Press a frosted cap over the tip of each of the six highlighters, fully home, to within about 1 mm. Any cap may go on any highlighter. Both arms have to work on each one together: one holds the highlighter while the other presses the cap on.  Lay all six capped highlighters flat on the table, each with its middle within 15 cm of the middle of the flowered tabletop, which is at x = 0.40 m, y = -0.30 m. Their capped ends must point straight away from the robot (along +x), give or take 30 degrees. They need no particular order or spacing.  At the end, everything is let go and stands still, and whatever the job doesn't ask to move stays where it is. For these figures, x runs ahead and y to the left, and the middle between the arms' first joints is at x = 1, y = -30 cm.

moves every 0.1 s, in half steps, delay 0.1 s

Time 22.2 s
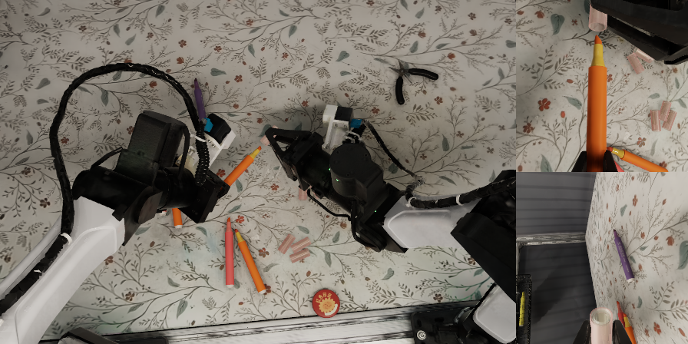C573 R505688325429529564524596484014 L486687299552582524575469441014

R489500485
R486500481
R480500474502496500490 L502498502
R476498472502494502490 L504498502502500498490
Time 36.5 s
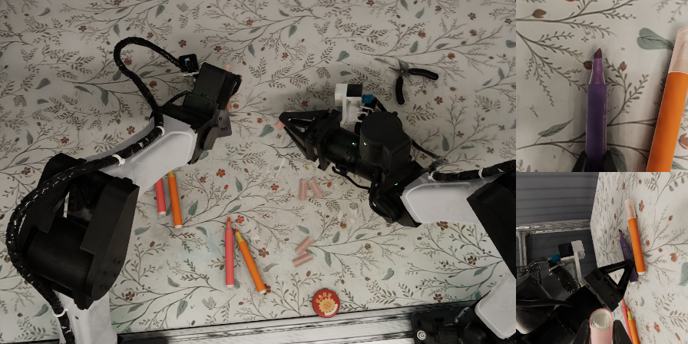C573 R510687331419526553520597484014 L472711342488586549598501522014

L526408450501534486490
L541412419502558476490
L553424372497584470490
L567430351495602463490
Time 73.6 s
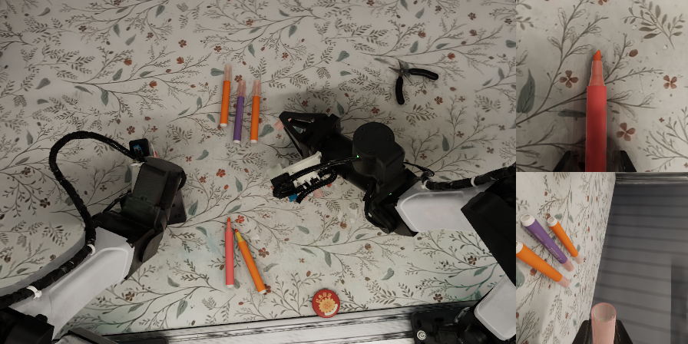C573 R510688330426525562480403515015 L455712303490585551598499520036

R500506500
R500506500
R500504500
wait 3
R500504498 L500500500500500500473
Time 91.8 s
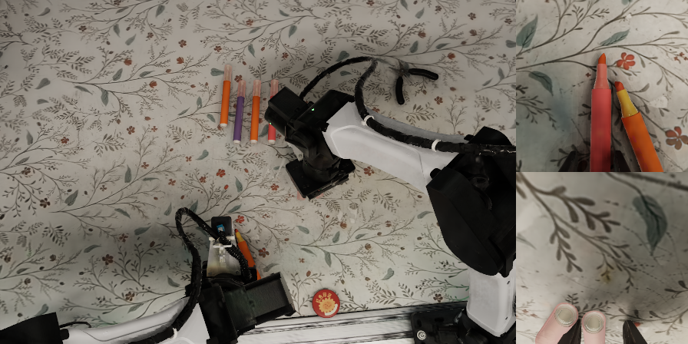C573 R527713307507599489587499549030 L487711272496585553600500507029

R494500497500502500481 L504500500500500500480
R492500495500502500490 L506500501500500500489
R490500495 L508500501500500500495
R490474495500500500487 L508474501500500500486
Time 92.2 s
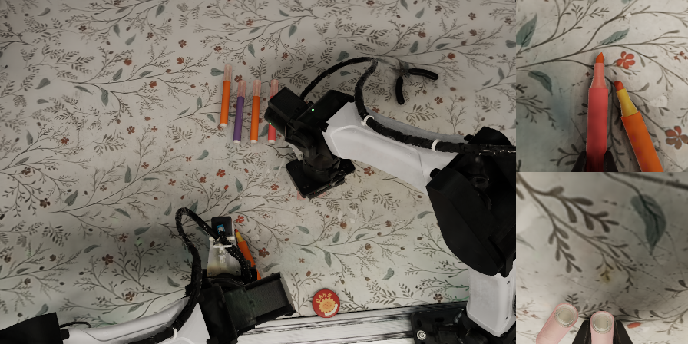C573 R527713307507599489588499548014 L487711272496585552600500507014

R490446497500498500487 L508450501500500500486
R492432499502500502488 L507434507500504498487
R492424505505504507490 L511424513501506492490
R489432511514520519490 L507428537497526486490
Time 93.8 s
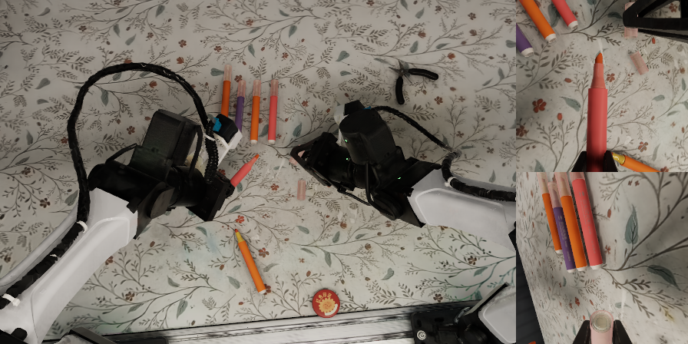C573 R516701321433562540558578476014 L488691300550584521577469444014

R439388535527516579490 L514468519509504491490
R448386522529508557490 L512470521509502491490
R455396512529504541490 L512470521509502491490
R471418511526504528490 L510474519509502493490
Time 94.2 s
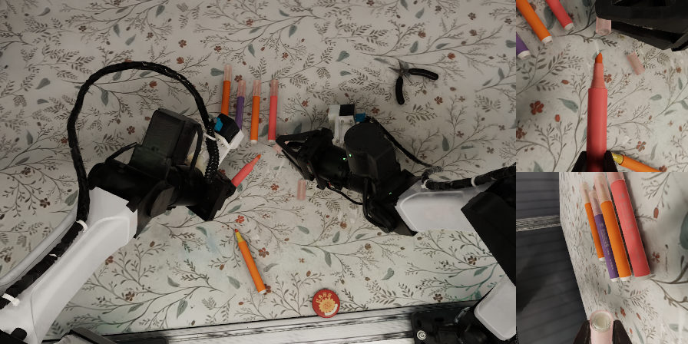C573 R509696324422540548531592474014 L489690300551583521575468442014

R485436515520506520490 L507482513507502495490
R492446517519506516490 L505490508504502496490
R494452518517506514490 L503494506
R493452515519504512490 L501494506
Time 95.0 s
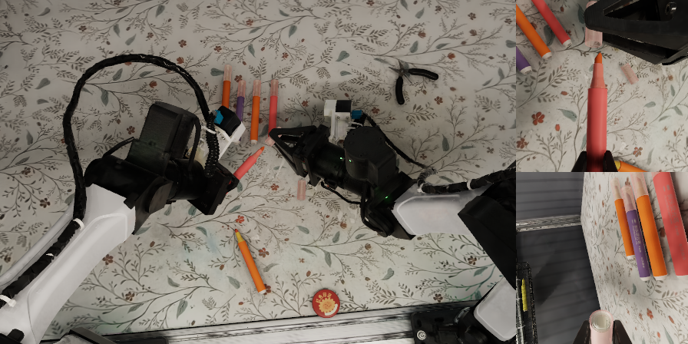C573 R506690325420530552523595479014 L490687302554581523574468441014

R498480504508500505490
R498488502
R500494500
hold
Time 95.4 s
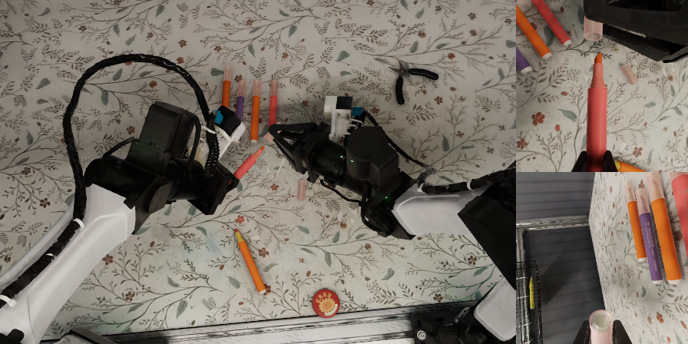C573 R506687326419526553520596483014 L490687302554581523574468440014

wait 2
R501500494
R499500488
R499500488
R499494492
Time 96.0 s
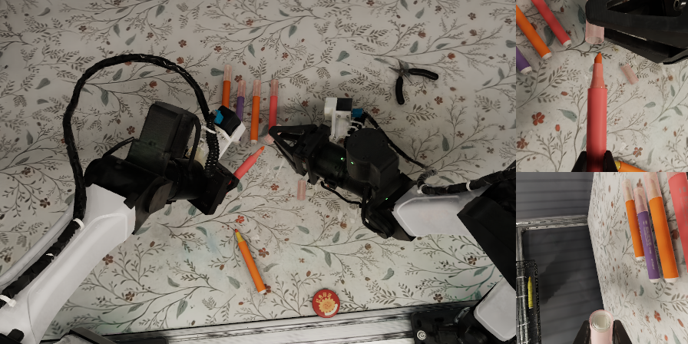C573 R506688325419527552521596483014 L490687302554581523574468440014

R500490498
R500488500
R500490500
R500492500
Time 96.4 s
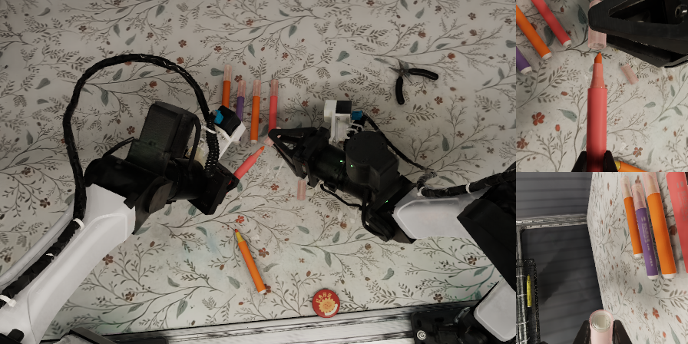C573 R506688324419527552521596483014 L490687302554581523574468440014

R500492500
R500494500
hold
hold
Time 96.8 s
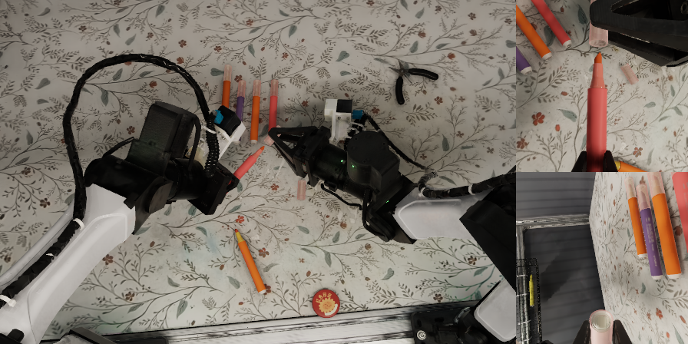C573 R506687324419526553520597484014 L490687302554581523574468440014

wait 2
R496504498 L498500500
R495506493498500498490 L498502502500498502490
R491506491
R489506489
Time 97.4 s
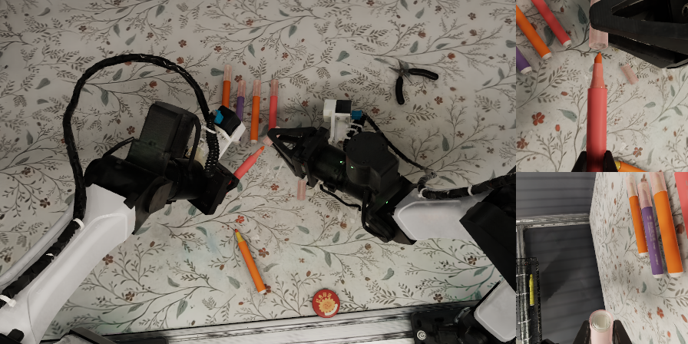C573 R505687324419526553521597484014 L490687302554581523574468440014

R489506487498500498490
R485506485498498498490 L498504500
R485504483 L498502500
R484504480 L500500502502500500490
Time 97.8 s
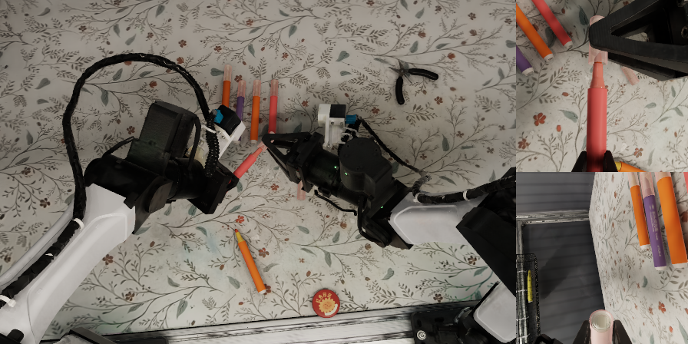C573 R503687321419526552521596484014 L490687302554581523574468440014

R478504472498494498490 L505492512506500497490
R473504464498488500490 L512482523513500493490
R459504438496474500490 L522462542523500488490
R451506421494466499490 L531442559534502483490
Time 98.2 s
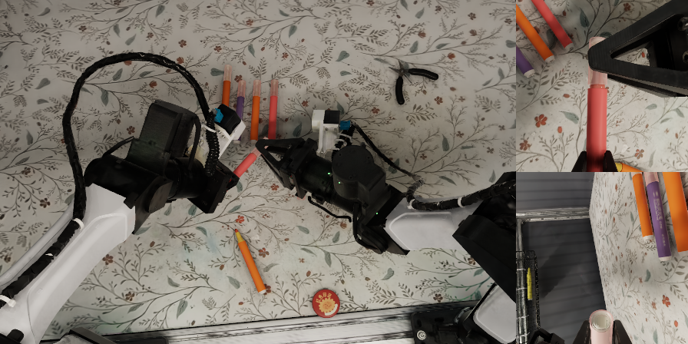C573 R501687319419526552521596484014 L490687303554581524574469440014

R439506394494450501490 L543418578546502476490
R427504367492438503490 L554394595559504469490
R426504359490432505490 L557382603563504467490
R423504349490426505490 L561372610567504464490
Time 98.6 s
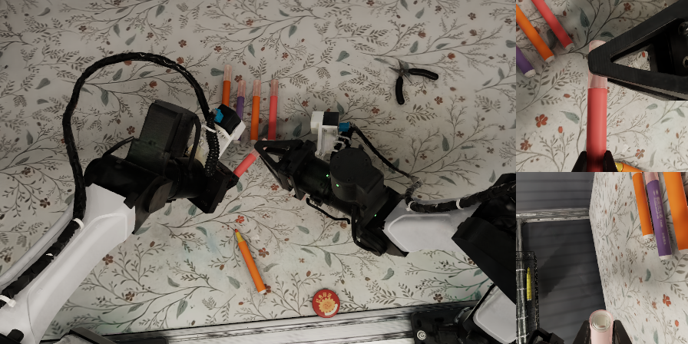C573 R500687318419526553521596484014 L490687303553581524574469440014

R425504349490426505490 L559372610567504464490
R425504351490428505490 L559372610567502466490
R425504351490428505490 L559372610567502466490
R425504351490428505490 L559372610567502466490
R425504351490428505490 L559372610567502464490
R425504351490428505490 L559372610567502464490
R425504351490426505490 L559372610567502466490
R425504351490426505490 L559372610567502466490
R443504391492446503490 L543410584548500474490
R460506432494466501490 L527446557530500483490
R479506466498484498524 L512474527515498491490
R500508498500502496524 L498502498498498500490
R500508500500502496518 L499504494
R515508517500508496500 L495510486492498501490
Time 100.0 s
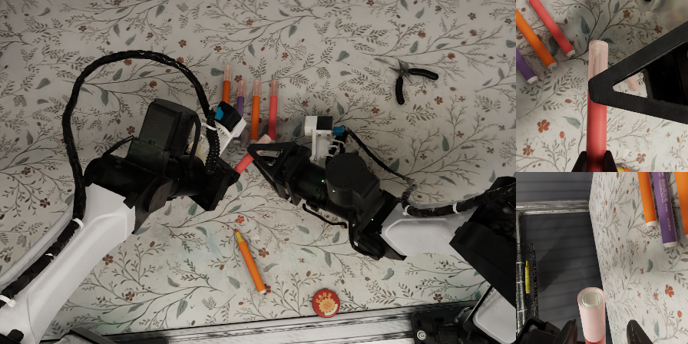C573 R498686315417526550521597485036 L490686304554580526574470439014

R534500503500506496500 L495510486492500501490
R553494487500506496500 L497508486492500501490
R560492479499504492500 L490516505495490506490
R552492482497502488500 L482522524497480508490
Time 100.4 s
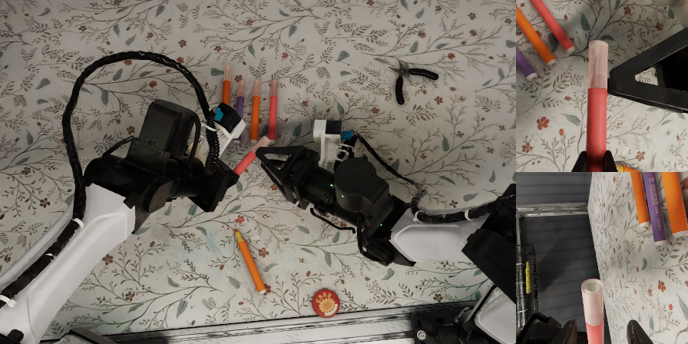C573 R502685313418526551521596484036 L490686304553581525574470440014

R539512491489498461500 L466538567503460516490
R537536491480494436500 L455550602506444523490
R537558489470484407500 L442556635511430529490
R545572488462478388500 L432552653517422534490
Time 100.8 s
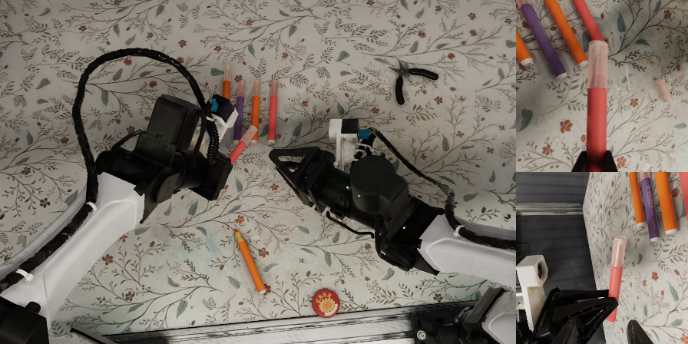C573 R507680311421536550533593484036 L486693312541585533586477454014

R562600477449468371500 L433546647519424532490
R580622461438460358500 L434542633519428530490
R593636450428452355500 L448538592516446521490
R604632441422448357500 L459538561513460513490
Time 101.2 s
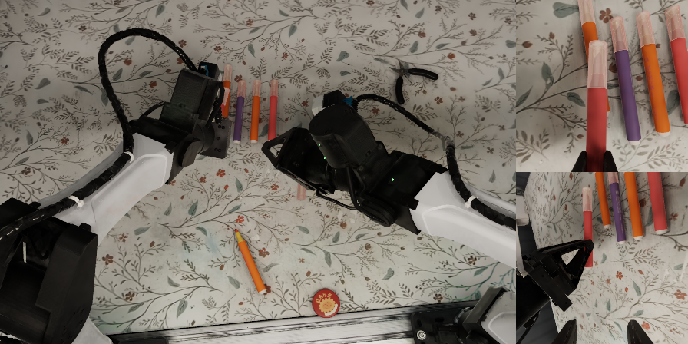C573 R506683314441572535571568481036 L479702333513587547598494483014

R606614437423448375500 L471538530509476507490
R608594435425454393500 L482540519508484505490
R600578437441466421500 L487538511506490503490
R590562440457480444500 L488540501502492502490
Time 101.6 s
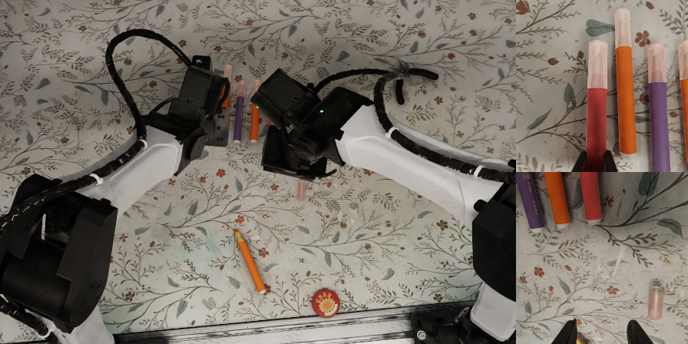C573 R510698312481598503597520488036 L476707339505585552600498494014

R572544452469488463500 L487536493498494502490
R551536468478494474500 L487530491498494504490
R542532474482498478500 L487526489498496504490
R540530477482500480500 L487526489496496504490
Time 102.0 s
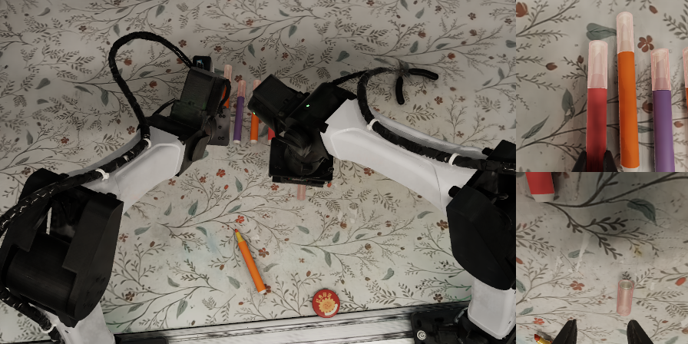C573 R515702309492600494600508494036 L476708340505584554600498495014

R540526477484500480500 L487528485496496504490
R540526475484502480500 L485526485496496504490
R540526475482502480500 L487524487496496504490
R540526475482502480500 L493514493
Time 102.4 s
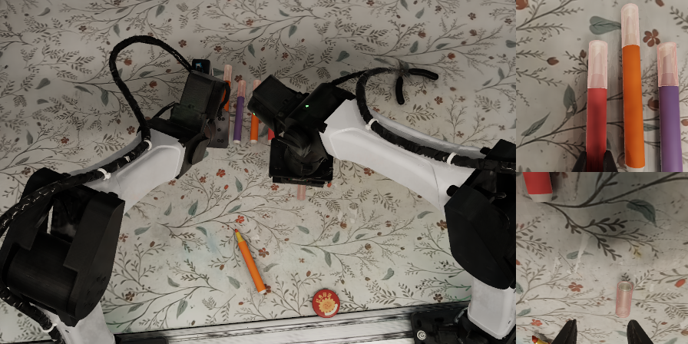C573 R515703309493600494600507495036 L475710339503585553600499495014

R538522477483502482500 L496504500
R530512481487502487500
R520502484493500491500
R511500489494500495500
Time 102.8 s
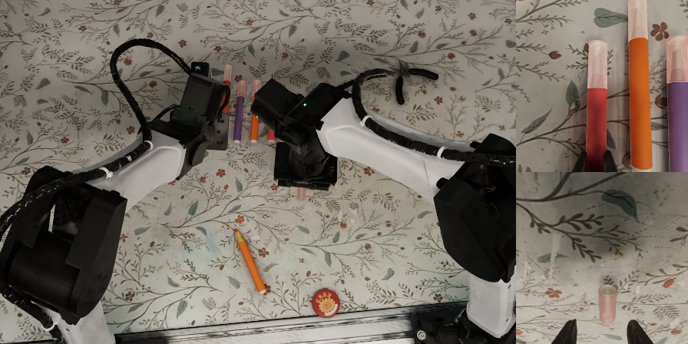C573 R519706307499599489600501494036 L475711338502585553600500497014

R507500493
R502500496
hold
hold
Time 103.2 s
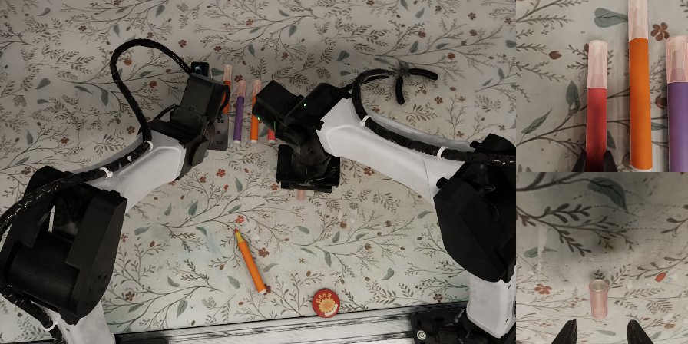C573 R520706306501599487600498494036 L475711338502585553600500497014

hold
R496512502 L500500500498500500517
R496522504500498502500 L500500500500500500517
R493532505 L500470500500500500514
R491538507 L502438500
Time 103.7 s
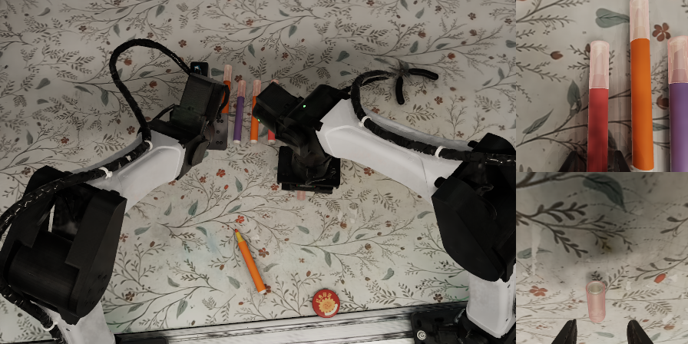C573 R521708305502599486600498494036 L474711338502585553600500497029

R489532509 L504420500
R489524511504500504500 L507396511
R487514511506500505500 L512402503508498497500
R489508511506500505500 L515420491508496497500
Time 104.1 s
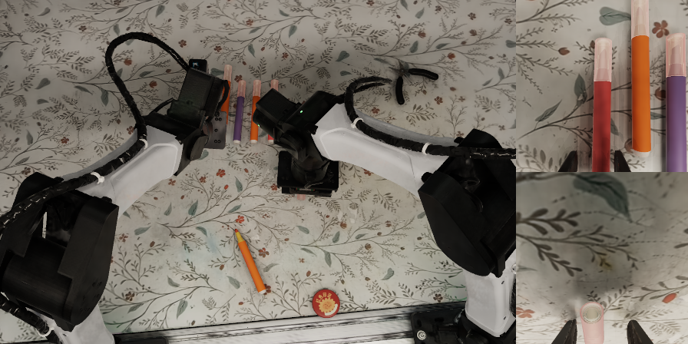C573 R521712305502599485600497495036 L474706337501587550600501497029

R491504507 L526442450504490498500
R491502507 L539454419504486498500
R491502507 L555462372502480498500
R491502507 L557466348502472498500
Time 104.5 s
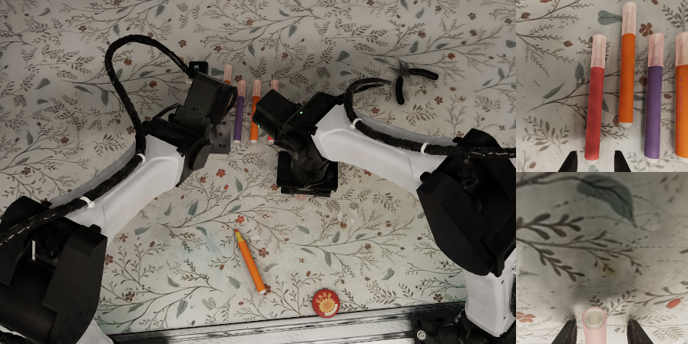C573 R520713305502599486600498495036 L477701329498586551600501502029

R492500505 L557470334504462498505
R496500504 L551474326504456498505
L544484319504452498500
L534490318504448500500
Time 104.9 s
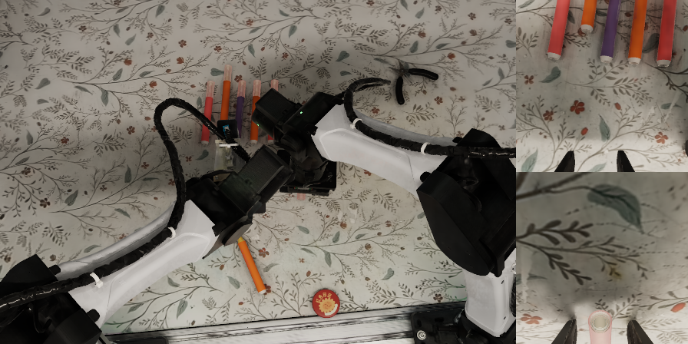C573 R520713306500599487600499495036 L491698302494586551599500511033

L523494331504446500500
L516494345504446502500
L511498380504452502500
L506500406504458504500
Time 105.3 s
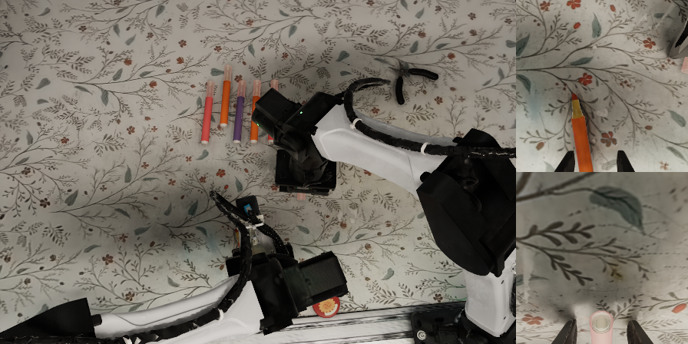C573 R520713306500599487600499495036 L501700274487586549596499528033

L488506449503468506500
L480512480503478506500
L476512498503486506500
L478512502501494508500
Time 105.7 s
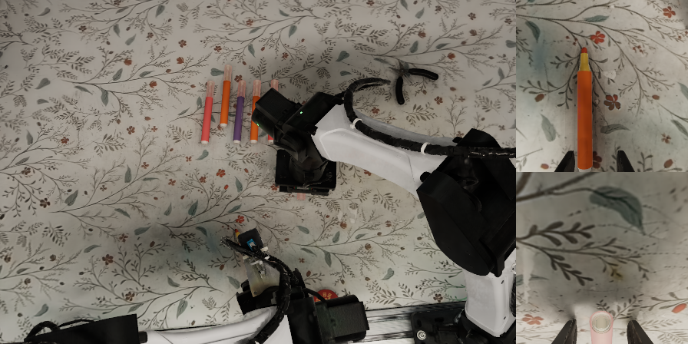C573 R520713306500599487600499495036 L503703266482586548591497541033

L478510502501496510500
L480504500501498510500
L482500498501500510500
L482498498501500510500
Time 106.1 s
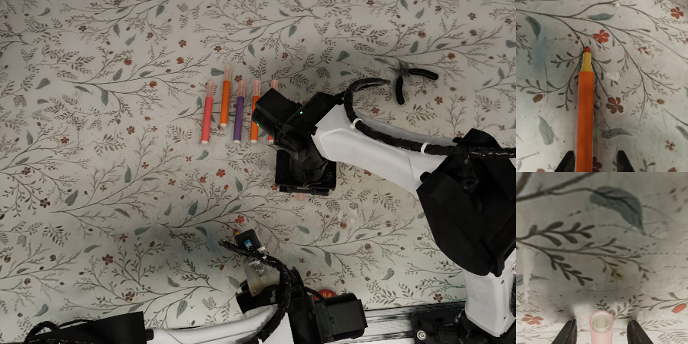C573 R520713306500599487600499495036 L503704266481586547590496543033

L480498498501502510500
L480496498501502510500
L480496498501502510500
L486496499499500508500
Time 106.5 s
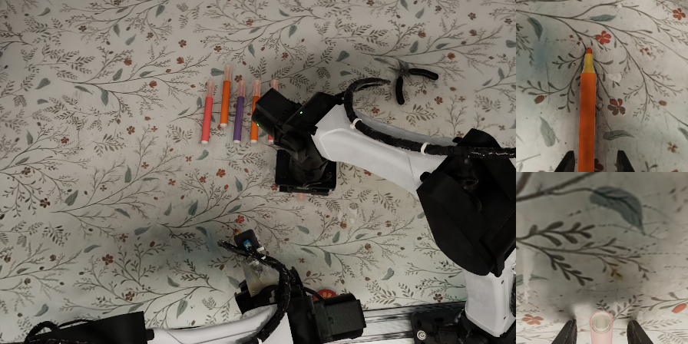C573 R520713306500599487600499495036 L502705266480586548590497543033

L490496497499500506500
L494498497
hold
hold
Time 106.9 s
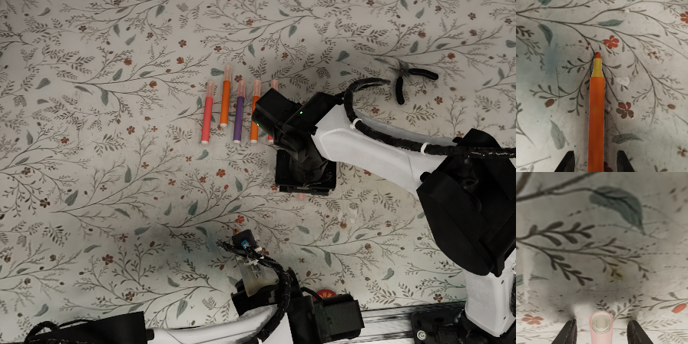C573 R520713306500599487600499495036 L500704266477585548590500543033

L504498500
L504500500
L504500500
L504498500
L504498500
L504498500
L504498500
L504498500
L504498500
L504500500
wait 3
R500500500500500500474 L500512502
R500500500500500500474 L497524506500502500500
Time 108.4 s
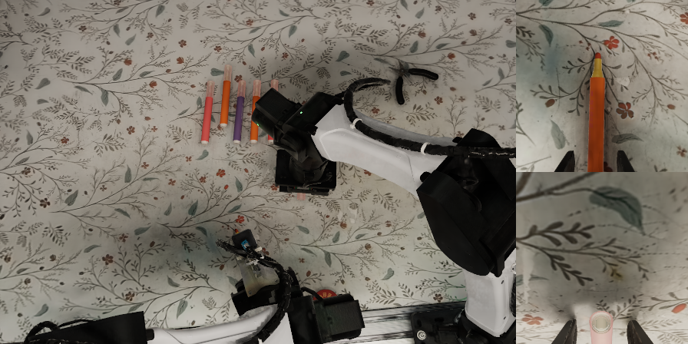C573 R520713306500599487600499495030 L500704266477585548590500543033

R500500500500500500486 L495534510
L489542513
R500474500500500500487 L485540515
R500450500500500500487 L487534513
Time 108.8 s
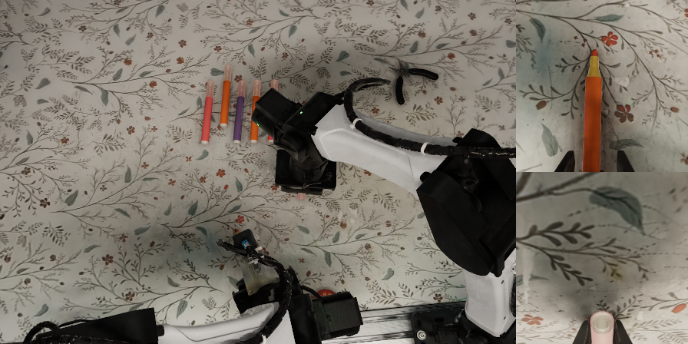C573 R520713306500599487600499495014 L500708267478585548590499544033

R498434504502502502488 L491522509
R491424511505504508490 L492516505
R486428523516514525490 L490512503500506502500
R481432532525524540490 L488510503500504504500
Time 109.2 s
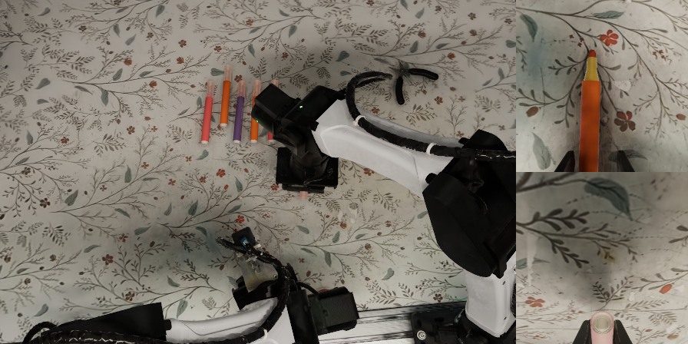C573 R520708306501599486600498494014 L500710268479585548590498544034

R474436550535538561490 L486510501500504504500
R462440565541548578490 L488506503
R444438583550552597490 L490506501
R429430598556552611490 L496502502
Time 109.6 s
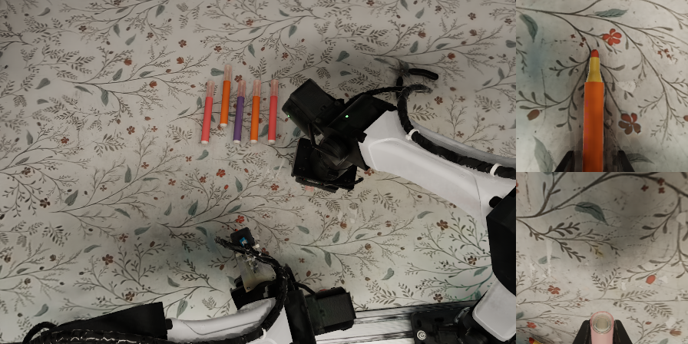C573 R523703309480598501595520477014 L499711268478585548590499543034

R420418609560548622490
R413400617563542628490
R413384617565532626490
R418370613567526624490
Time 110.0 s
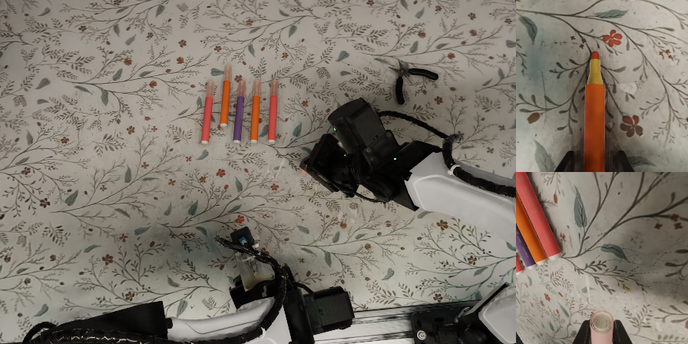C573 R520704317446580528570560463014 L499712269478585548591499542034

R429372596563518610490
R445382579556512595490
R459390559548506574490
R466390543541500556490
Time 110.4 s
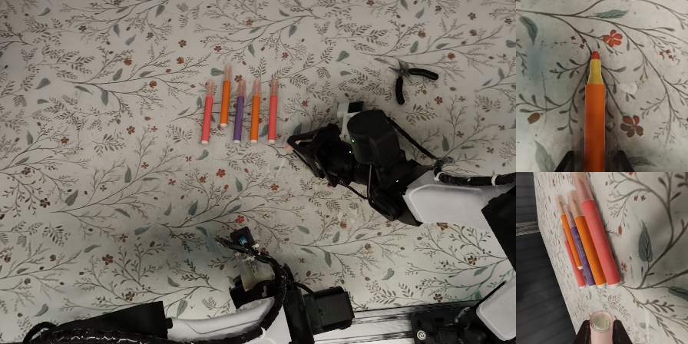C573 R515701326427551546540586467014 L499712269478585548591499542034

R471392532537498539490
R478408522530496529490
R484428517524496522490
R487438513521496518490
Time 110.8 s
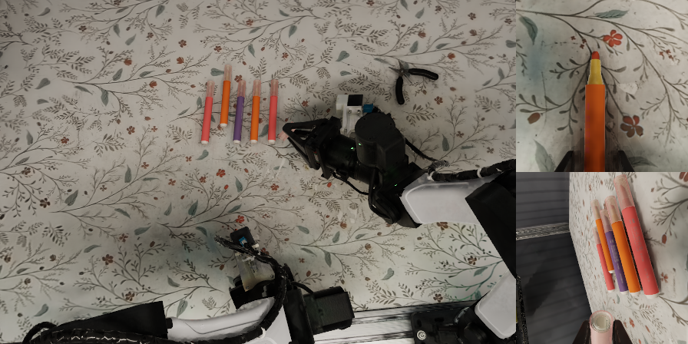C573 R512694330422537551528593474014 L499712269478585548591499542034

R489444513519498516490
R491454511517498512490
R493462509513500509490
R495470508509500507490
